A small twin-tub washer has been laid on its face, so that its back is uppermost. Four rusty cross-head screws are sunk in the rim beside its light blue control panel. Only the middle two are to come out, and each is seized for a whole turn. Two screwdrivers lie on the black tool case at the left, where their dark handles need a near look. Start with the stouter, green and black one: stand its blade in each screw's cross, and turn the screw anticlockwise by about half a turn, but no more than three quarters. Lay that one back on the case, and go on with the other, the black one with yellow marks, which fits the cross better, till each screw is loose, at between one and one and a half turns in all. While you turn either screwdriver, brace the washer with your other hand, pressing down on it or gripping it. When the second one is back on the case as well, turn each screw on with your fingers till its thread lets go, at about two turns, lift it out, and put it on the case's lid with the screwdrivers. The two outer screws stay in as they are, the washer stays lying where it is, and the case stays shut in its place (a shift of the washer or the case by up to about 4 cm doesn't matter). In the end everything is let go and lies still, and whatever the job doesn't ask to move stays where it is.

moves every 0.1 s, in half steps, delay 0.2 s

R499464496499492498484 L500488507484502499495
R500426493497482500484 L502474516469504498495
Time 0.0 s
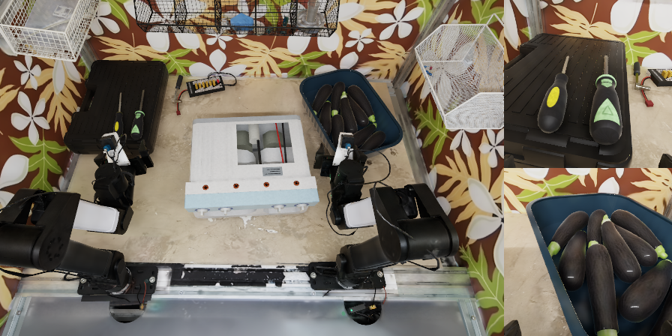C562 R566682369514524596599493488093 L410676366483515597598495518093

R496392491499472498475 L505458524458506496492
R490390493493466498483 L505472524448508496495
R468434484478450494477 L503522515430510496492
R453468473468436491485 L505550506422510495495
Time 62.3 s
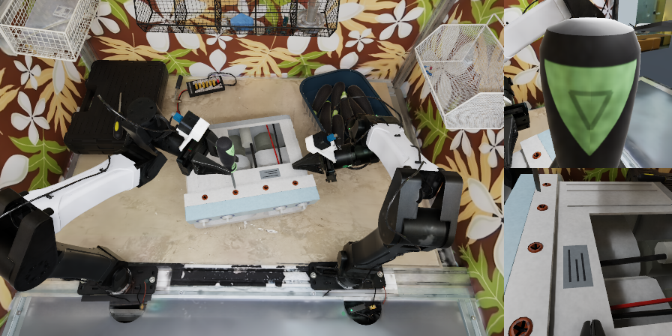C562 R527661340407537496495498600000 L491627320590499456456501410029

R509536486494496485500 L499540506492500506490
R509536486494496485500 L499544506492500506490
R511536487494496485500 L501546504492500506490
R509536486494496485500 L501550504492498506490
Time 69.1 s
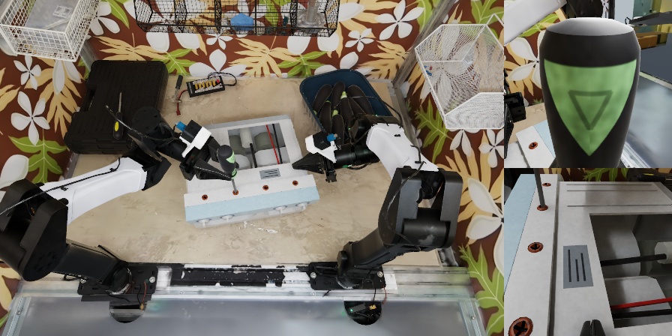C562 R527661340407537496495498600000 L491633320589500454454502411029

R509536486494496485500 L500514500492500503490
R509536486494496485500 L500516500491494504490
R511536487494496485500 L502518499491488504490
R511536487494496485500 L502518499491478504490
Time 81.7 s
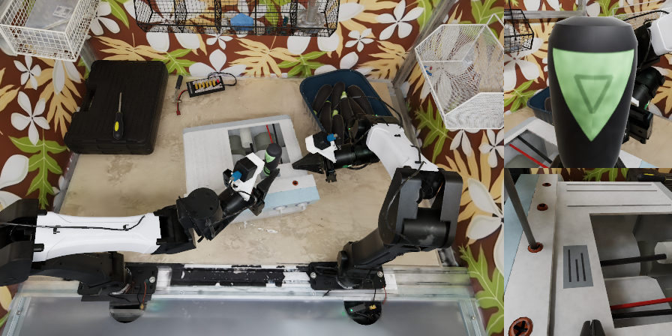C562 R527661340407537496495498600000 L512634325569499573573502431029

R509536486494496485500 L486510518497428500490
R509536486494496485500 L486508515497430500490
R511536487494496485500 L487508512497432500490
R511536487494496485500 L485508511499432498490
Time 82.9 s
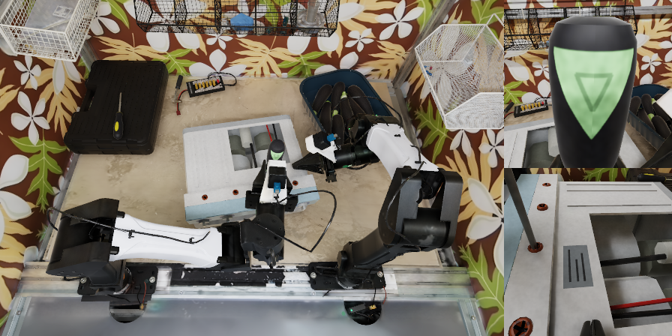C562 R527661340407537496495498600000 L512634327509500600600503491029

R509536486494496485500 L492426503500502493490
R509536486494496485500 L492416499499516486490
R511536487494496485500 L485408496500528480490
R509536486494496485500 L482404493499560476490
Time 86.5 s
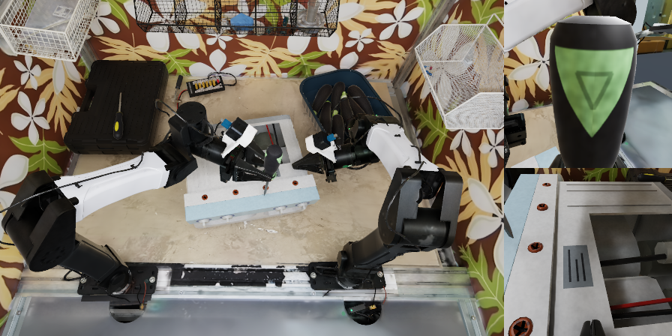C562 R527661340407537496495497600000 L511630319591501459459494409029

R509536486494496485500 L503498518503488498490
R511536487494496485500 L501500512503492500490
R511536487494496485500 L500502507
R509536486494496485500 L500504503
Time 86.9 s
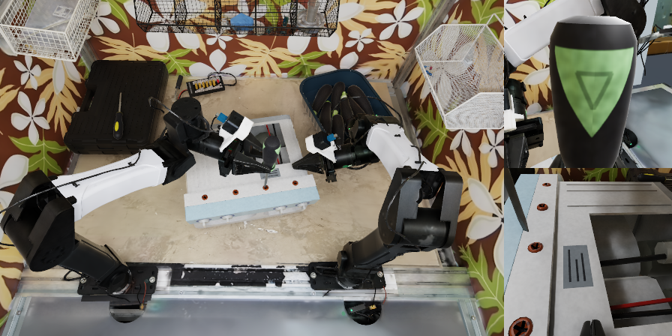C562 R527661340407537496495497600000 L511628323593500464464497407029

R509536486494496485500 L500504500
R509536486494496485500 L500504500
R509536486494496485500
R511536487494496485500
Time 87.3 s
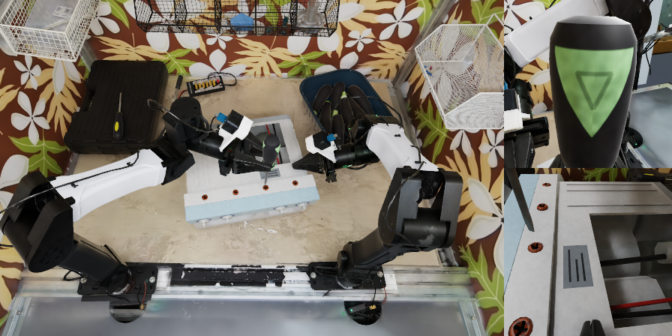C562 R527661340407537496495497600000 L511628323594501466466498406029

R511536487494496485500
R509536486494496485500
R509536486494496485500
R509536486494496485500
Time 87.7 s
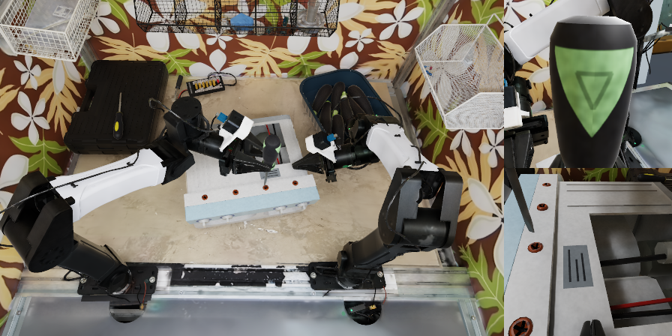C562 R527661340407537496495497600000 L511628323594501466466497406029

R509536486494496485500
R511536487494496485500 L504508502500494497490
R509536486494496485500 L509514506499488498490
R509536486494496485500 L507518502500490500490
R509536486494496485500 L504524499498496501490
R509536486494496485500 L500524497
R509536486494496485500 L499526496498504501490
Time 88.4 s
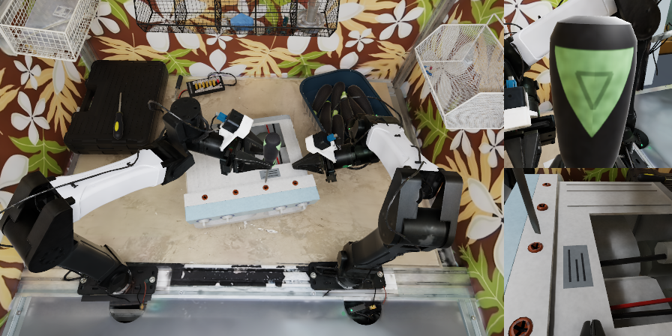C562 R527661340407537496495497600000 L512628325595501469469499405029

R511536487494496485500 L500530493498506501490
R511536487494496485500 L501534492498508501490
R511536487494496485500 L502542489497510502490
R509536486494496485500 L502550489495510504490
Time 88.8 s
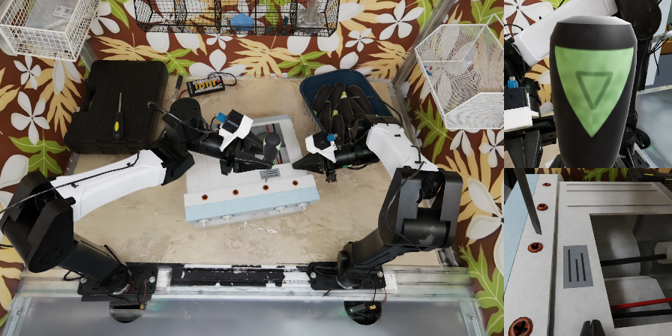C562 R527661340407537496495497600000 L512628325595500469469500405029

R509536486494496485500 L503554490494514505490
R509536486494496485500 L501554492494516505490
R509536486494496485500 L501544492494512505490
R509536486494496485500 L500536493495510504490
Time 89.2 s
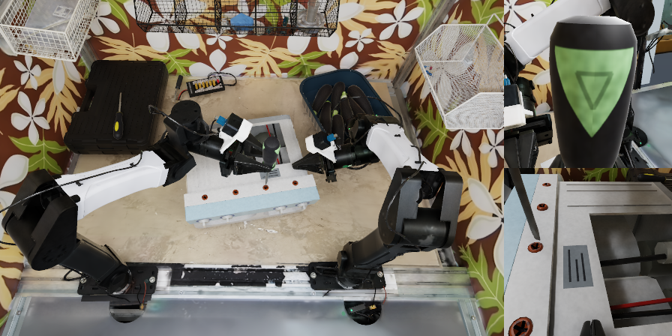C562 R527661340407537496495497600000 L512630324594500466466501406029

R511536487494496485500 L500530493495506504490
R511536487494496485500 L499532496495506504490
R509536486494496485500 L500532497494504505490
R509536486494496485500 L500532497494504505490
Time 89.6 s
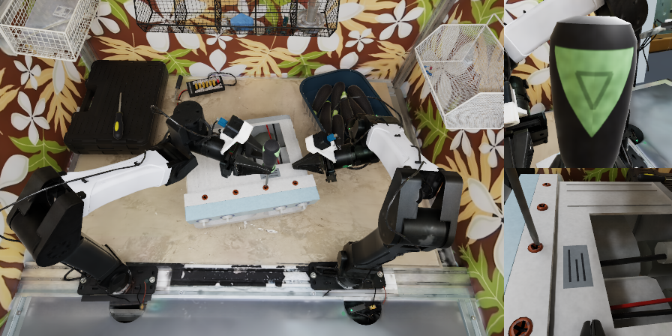C562 R527661340407537496495497600000 L512631323593500463463501407029

R509536486494496485500 L502530499492502506490
R509536486494496485500 L502524499492502506490
R511536487494496485500 L503524500492500506490
R509536486494496485500 L503524500490500507490
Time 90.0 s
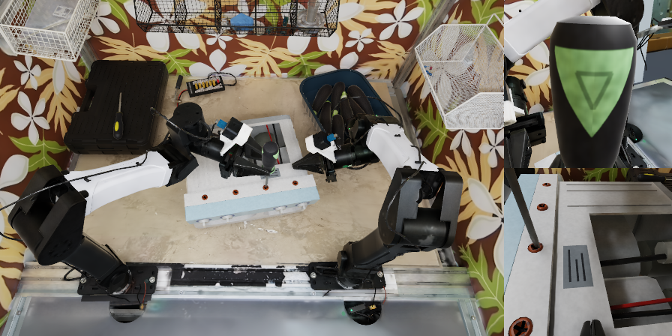C562 R527661340407537496495497600000 L511632323592499462462503408029

R509536486494496485500 L503524500490500507490
R509536486494496485500 L504524502492500509490
R509536486494496485500 L504524502492500509490
R509536486494496485500 L504524502492500509490
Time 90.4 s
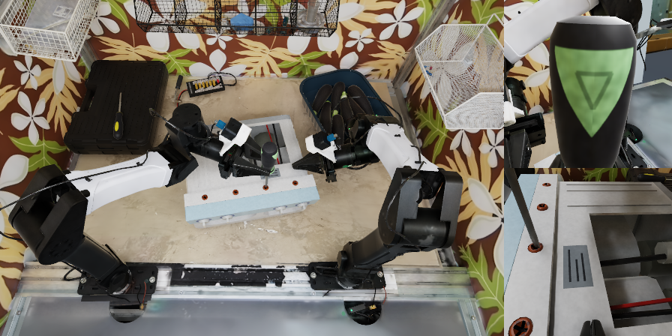C562 R527661340407537496495497600000 L511632323592499461461503408029

R511536487494496485500 L504526495492494509490
R511536487494496485500 L502528489492488509490
R509536486494496485500 L503528490490478507490
R509536486494496485500 L503526498489470508490
R511536487494496485500 L508524507487458509490
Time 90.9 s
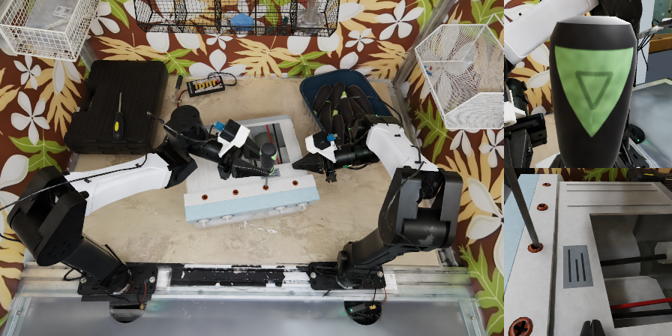C562 R527661340407537496495497600000 L511632323593498464464505407029

R511536487494496485500 L511524515485448511490
R509536486494496485500 L512524516485440511490
R509536486494496485500 L510514520490432507490
R509536486494496485500 L507516520492430509490
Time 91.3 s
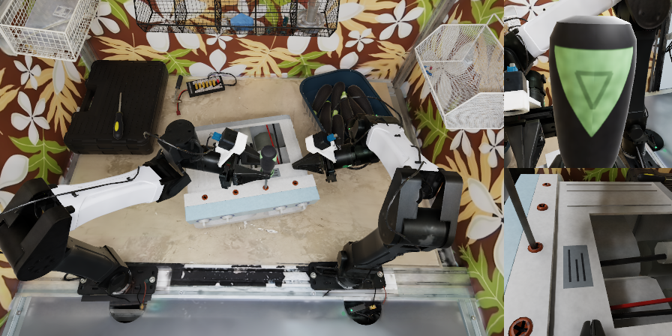C562 R527661340407537496495497600000 L511634322598497483483503402029

R511536487494496485500 L505516521493428508490
R511536487494496485500 L505516524493428508490
R509536486494496485500 L502516523493428508490
R509536486494496485500 L499516526493428508490
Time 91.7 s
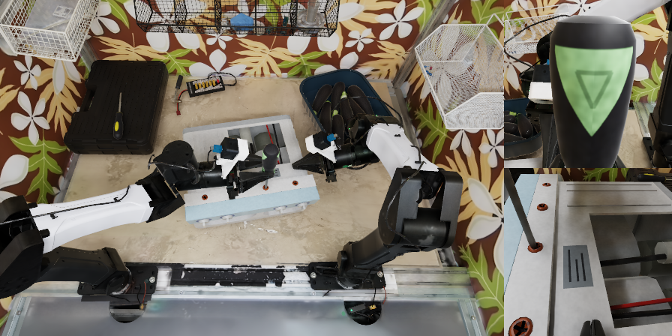C562 R527661340407537496495497600000 L512633323599498515515501401029

R509536486494496485500 L495514524495426506490
R511536487494496485500 L491514524495426506490
R509536486494496485500 L488514524495426506490
R509536486494496485500 L488514524495426506490
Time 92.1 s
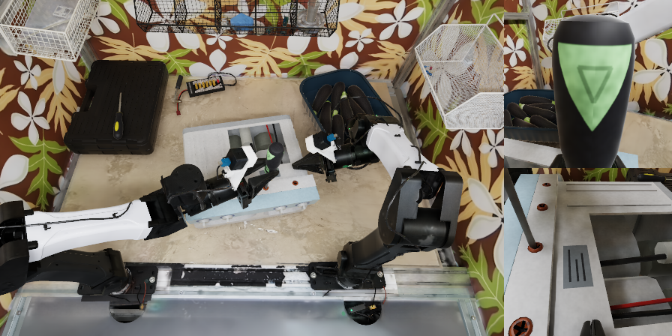C562 R527661340407537496495497600000 L513633325589498546546501411029

R511536487494496485500 L488512524495426506490
R509536486494496485500 L485512523495426506490
R509536486494496485500 L484512522496426505490
R509536486494496485500 L483512520495428504490
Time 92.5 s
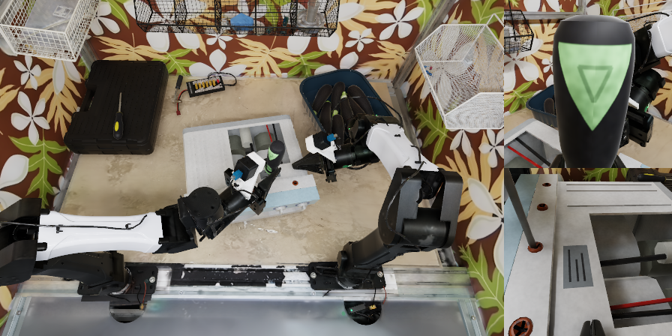C562 R527661340407537496495497600000 L513633326569499573573501431029

R509536486494496485500 L480510520495428504490
R511536487494496485500 L480510517495428504490
R509536486494496485500 L479510513497430502490
R509536486494496485500 L480508510497430502490
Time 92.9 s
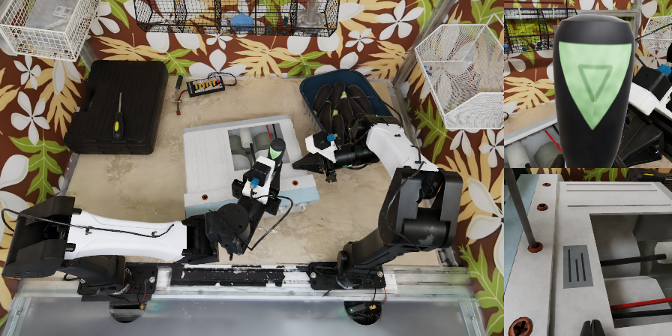C562 R527661340407537496495497600000 L512633327540499592592501460029

R509536486494496485500 L479508508498430501490
R509536486494496485500 L482506506498450501490
R509536486494496485500 L484506505498470501490
R509536486494496485500 L490500503498498501490
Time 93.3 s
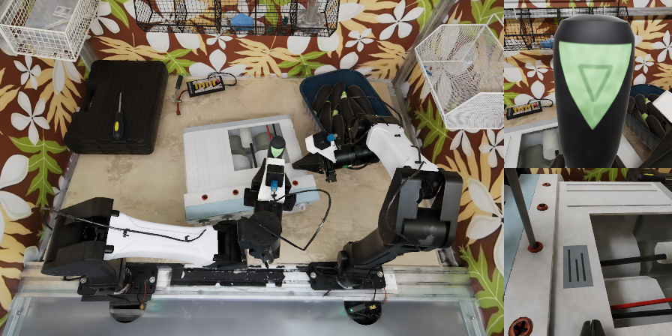C562 R527661340407537496495497600000 L512633328508499600600502492029

R511536487494496485500 L494496502498514501490
R509536486494496485500 L496478501500516503490
R509536486494496485500 L497460502500516503490
R511536487494496485500 L497444502500510503490
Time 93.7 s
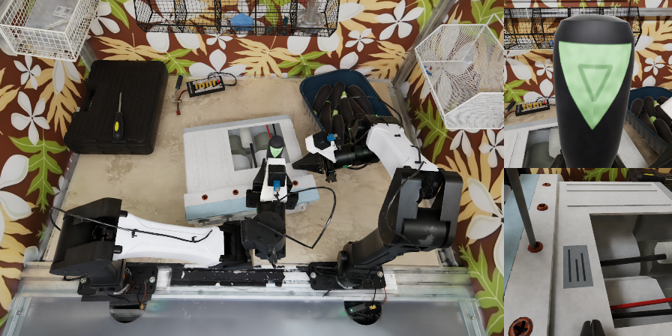C562 R527661340407537496495497600000 L511633328507499600600501493029

R511536487494496485500 L494428502
R509536486494496485500 L488418501500518497490
R509536486494496485500 L484410499500532493490
R511536487494496485500 L484404495499562488490
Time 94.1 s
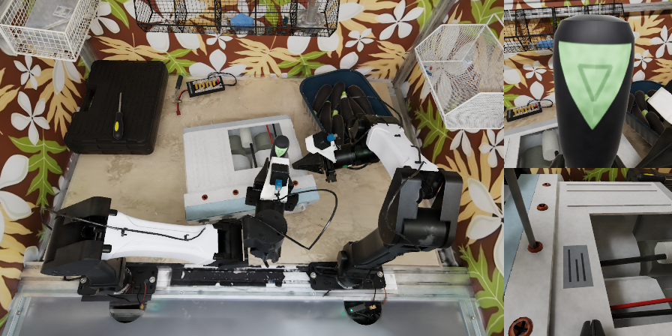C562 R527661340407537496495497600000 L513633328514501599599507486029

R509536486494496485500 L487414492498588487490
R511536487494496485500 L502446489498608491490
R509536486494496485500 L521466477498620494490
R509536486494496485500 L533474464499628496490
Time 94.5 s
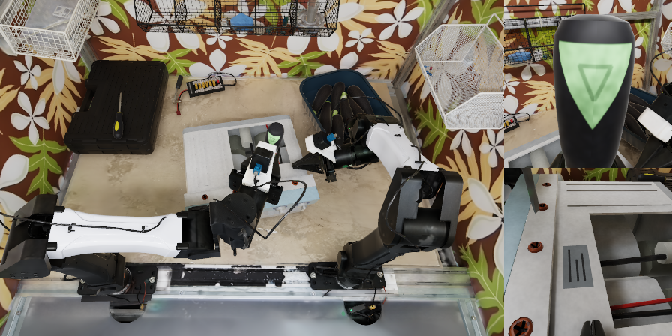C562 R527661340407537496495497600000 L509624330540502592592504460029

R511536487494496485500 L537470448498636494490
R511536487494496485500 L533462436498640491490
R509536486494496485500 L524454425500644490490
R509536486494496485500 L518452420502638489490
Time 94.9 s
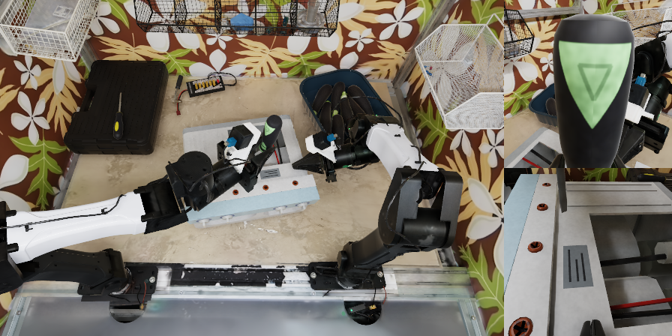C562 R527661340407537496495497600000 L510626334580507560560502420029

R511536487494496485500 L514448421503630488490
R509536486494496485500 L508444422505606484490
R509536486494496485500 L499440424510584483490
R509536486494496485500 L493440436513562481490
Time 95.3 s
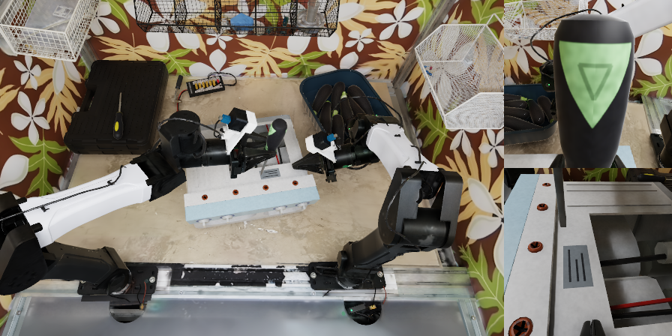C562 R527661340407537496495497600000 L513629332599509509509493401029

R511536487494496485500 L492440456516546481490
R511536487494496485500 L491448474516530481490
R509536486494496485500 L493456483517520483490
R509536486494496485500 L494460485517514483490
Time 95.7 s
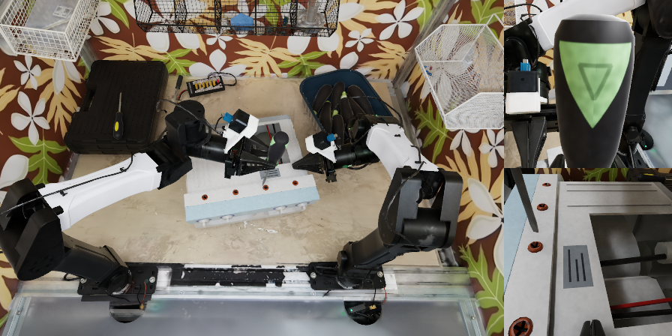C562 R527661340407537496495497600000 L513630326598507479480489403029

R509536486494496485500 L495468489515508484490
R511536487494496485500 L494476492515506487490
R509536486494496485500 L494486495512502489490
R509536486494496485500 L495480496510502490490
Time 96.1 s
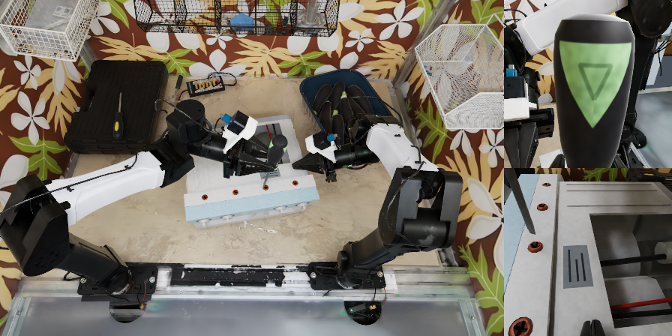C562 R527661340407537496495497600000 L513630324596504473473492404029

R509536486494496485500 L495474496512502489490
R509536486494496485500 L496466498512500489490
R511536487494496485500 L496468498510500490490
R509536486494496485500 L496468498510500490490
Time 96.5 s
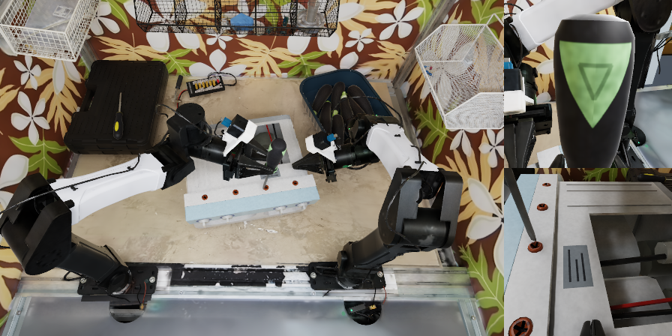C562 R527661340407537496495497600000 L513632324596504472472493404029

R509536486494496485500 L496468498510500490490
R511536487494496485500 L496470498508500491490
R509536486494496485500 L496474498507500492490
R509536486494496485500 L496478498505500496490
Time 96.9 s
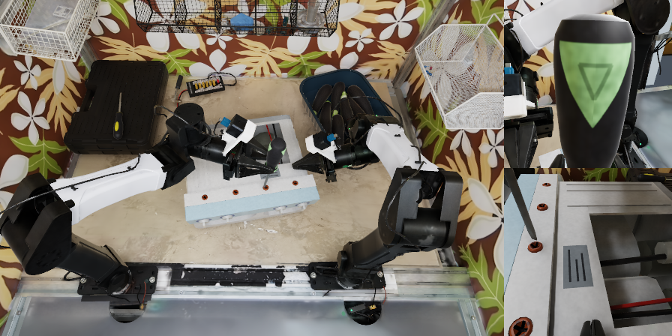C562 R527661340407537496495497600000 L513631324596503472472495404029

R509536486494496485500 L498480497
R511536487494496485500 L498482497
R511536487494496485500 L498484497
R509536486494496485500 L499490498
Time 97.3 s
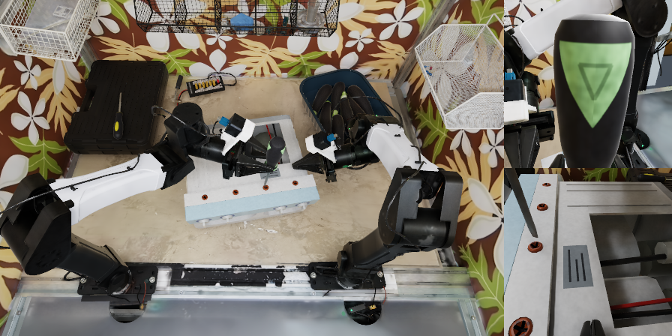C562 R527661340407537496495497600000 L512630324596501472472497404029

R509536486494496485500
R511536487494496485500 L501504502
R509536486494496485500 L501504502
R509536486494496485500
